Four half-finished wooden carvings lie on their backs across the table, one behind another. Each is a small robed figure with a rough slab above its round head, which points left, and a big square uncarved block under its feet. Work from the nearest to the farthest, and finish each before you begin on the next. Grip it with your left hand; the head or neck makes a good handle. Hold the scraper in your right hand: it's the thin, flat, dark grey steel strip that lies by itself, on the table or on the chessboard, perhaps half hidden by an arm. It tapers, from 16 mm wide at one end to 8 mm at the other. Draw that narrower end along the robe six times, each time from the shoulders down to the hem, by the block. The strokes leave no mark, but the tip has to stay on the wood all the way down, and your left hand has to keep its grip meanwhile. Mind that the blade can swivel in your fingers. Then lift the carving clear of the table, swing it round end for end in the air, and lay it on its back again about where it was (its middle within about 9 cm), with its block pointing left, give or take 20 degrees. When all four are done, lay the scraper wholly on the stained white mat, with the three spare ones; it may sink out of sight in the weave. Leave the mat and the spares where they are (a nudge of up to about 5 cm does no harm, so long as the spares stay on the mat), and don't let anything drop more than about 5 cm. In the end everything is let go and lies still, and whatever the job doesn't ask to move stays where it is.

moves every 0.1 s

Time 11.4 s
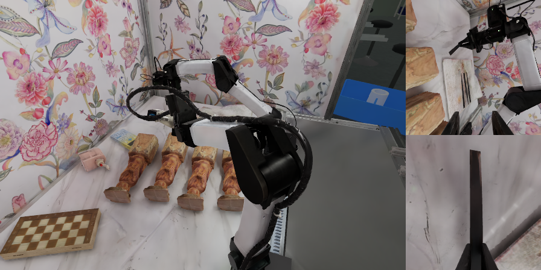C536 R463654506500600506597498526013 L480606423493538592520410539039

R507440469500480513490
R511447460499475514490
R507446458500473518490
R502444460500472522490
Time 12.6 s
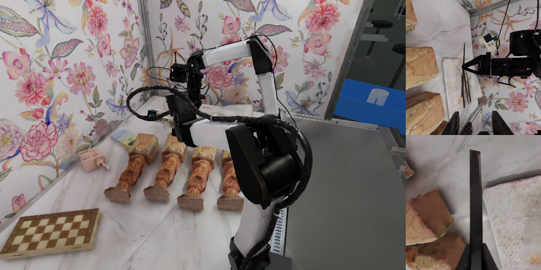C536 R482638470483598489553519583013 L480606423493538592520410539039

R510453457497471521490
R511454456497471521490
R512455456496471521490
R513456456496471521490
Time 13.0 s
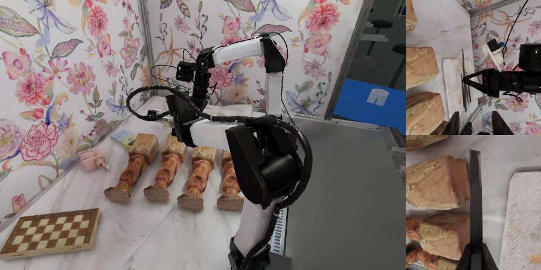C536 R488633458479596480527525593013 L480606423493538592520410539038

R513456455496471520490
R514457456496472520490
R515458456495472519490
R515461462495476518490
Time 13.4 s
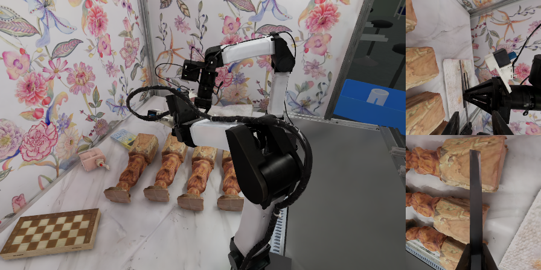C536 R493628446477593471499530596013 L480606423493538592520410539038

R513462467495479516490
R509467477496485514490 L499504511
R505470484496491512490 L498508522
R503472489496494511490 L498506521
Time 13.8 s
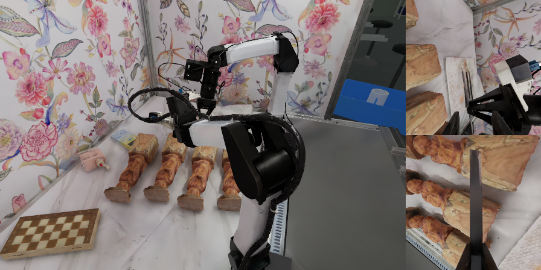C536 R496626441477592467487531594013 L480612426495541591519411542038

R503472491496496511490 L496498523
R503472491496496511490 L494486523505499503500
R502472491497497511490 L493483525506499504500
R502475493497498510490 L495486523505499503500
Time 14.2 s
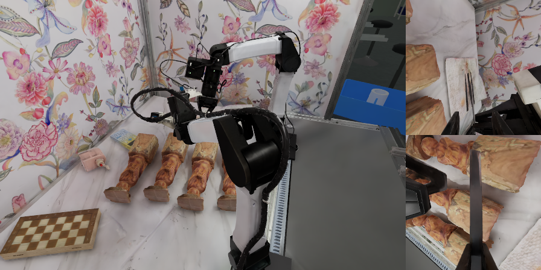C536 R496622440474590465483532593013 L480614432495542591519411542038

R501481494498498508490 L495489517504499502500
R499489497499499505490 L495488514504499502500
R497496499 L495487514504499502500
R497499500 L496486514504499502500
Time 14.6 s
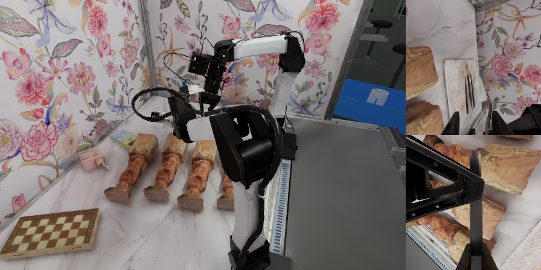C536 R497619438471588463480532593013 L479616435495542591519411542038

R497499501 L496487515504499502500
R498499501 L496487514504499502500
R498500501 L496488512504499502500
L496487510504499502500
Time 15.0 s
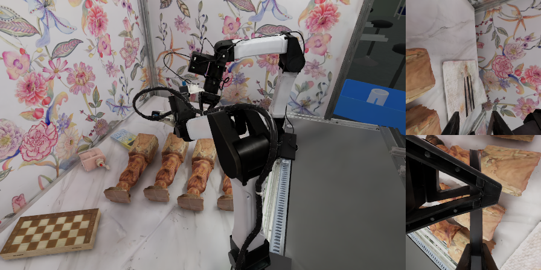C536 R497619438470588463480532593013 L479616437495542591519411542038

L497486508504499502500
L497484507504499502500
L497484506503499502500
L497484506503499502500
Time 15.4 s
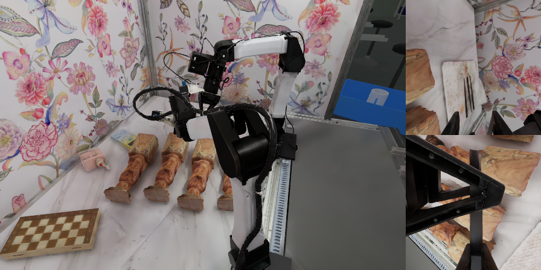C536 R497618438470588463480532593013 L479616438494541591520411541038

L497485506503499501500
L499490504
L499496502
L500500500
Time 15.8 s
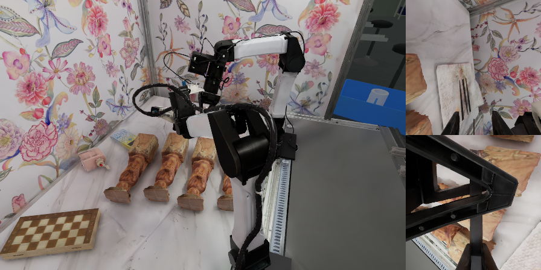C536 R497618438470588463480532593013 L478613439493539592520410539038

hold
L498500498500500500462
L496500496500501500462
L497500496500501500485
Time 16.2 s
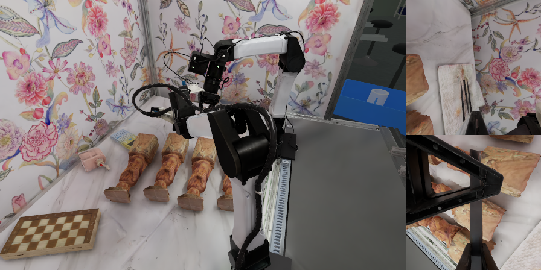C536 R496618438470588463480532593013 L478613439493539592520411540001

L499498497
L499498497
L499498497
L499498497
L499498497
L500498497
L500498498
L500498498
